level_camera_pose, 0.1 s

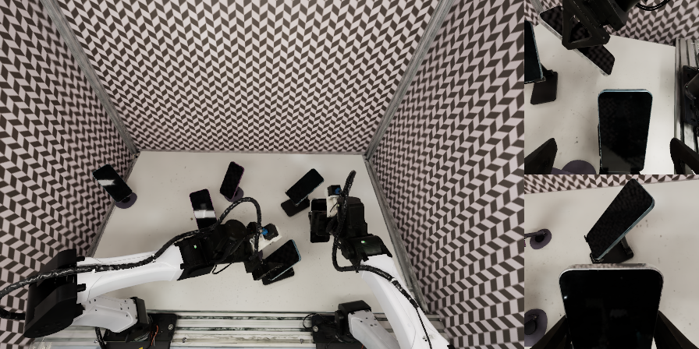R 199 690 391, -19 65 73, 98 15 12, 71. L 37 681 273, 81 51 27, 31 1 -95, 98. Camera 869, 1 78 63, 100 -1 0
R550673348481565573598515512071 L509670318581551527531501405098

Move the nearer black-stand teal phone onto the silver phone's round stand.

R550672348481565573598515512060 L507672314581553526531500405098
